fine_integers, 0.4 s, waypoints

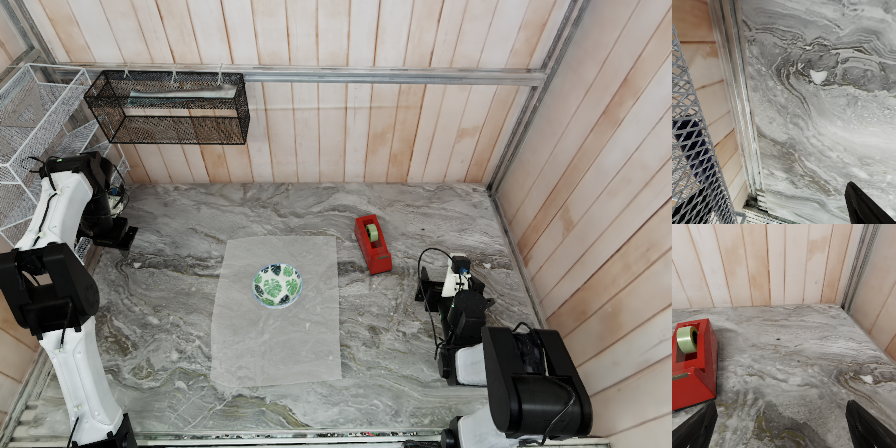R 363 -330 115, 97 -8 -22, -9 -100 -1, 93. L 420 447 135, -5 26 -96, -1 -96 -26, 92. Camera -115 -61 877, 63 -2 -77, -2 -100 2
36257,-33027,11471,24163,-1141,19254,9260,42047,44710,13546,-28730,37,683,9175

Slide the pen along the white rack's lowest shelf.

36263,-33027,11484,24160,-1144,19260,9260,42092,45184,13979,-28452,28,674,9220
